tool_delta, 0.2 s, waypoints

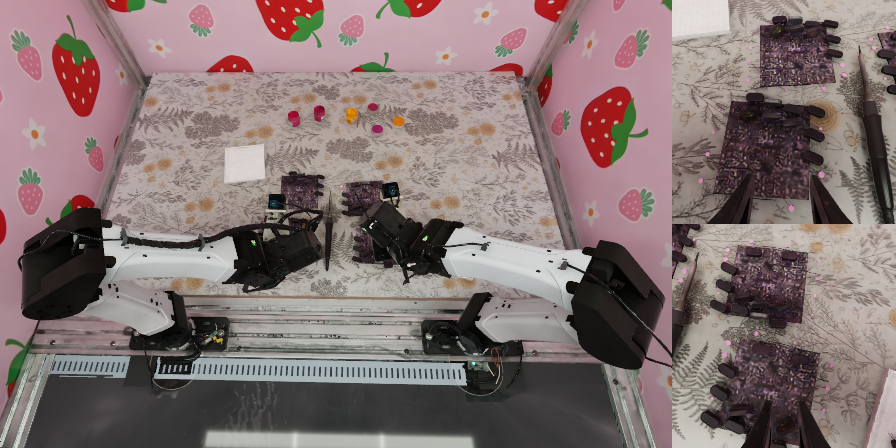R 104 761 372, -8 80 60, 99 -3 16, 19. L -129 770 366, 2 73 69, 100 1 -4, 40. Camera 832, -2 89 46, 100 2 0

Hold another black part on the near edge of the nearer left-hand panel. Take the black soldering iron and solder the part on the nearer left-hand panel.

R471556489515486482499 L513562516501502498500
